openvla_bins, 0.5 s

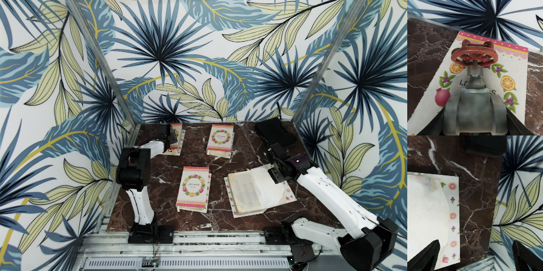R 378 156 751, 49 16 86, 78 -51 -35, 90. L -217 10 1036, -9 -15 99, 96 -27 4, 58. Camera 879, -3 -64 -77

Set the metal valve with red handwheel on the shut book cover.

128 128 128 128 128 128 248 128 127 128 127 128 129 254
